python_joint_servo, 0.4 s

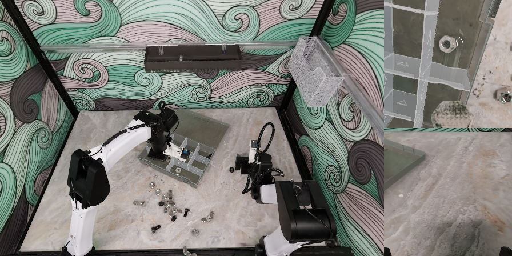R joints 1 90 23 40 1 0, 387 -309 76, 90 -2 -44, -2 -100 1, 93. L joints -34 124 114 -75 -1 72, 363 51 117, 9 -5 -99, -95 29 -10, 15. Camera -131 -66 881, 65 0 -76, -2 -100 -2
right.servo_j([0.011, 1.565, 0.397, 0.692, 0.014, -0.002])
right.gripper.move(0.093)
left.servo_j([-0.598, 2.161, 1.987, -1.302, -0.012, 1.256])
left.gripper.move(0.015)

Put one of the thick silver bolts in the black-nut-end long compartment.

left.servo_j([-0.535, 2.239, 1.975, -1.218, -0.012, 1.506])
left.gripper.move(0.000)
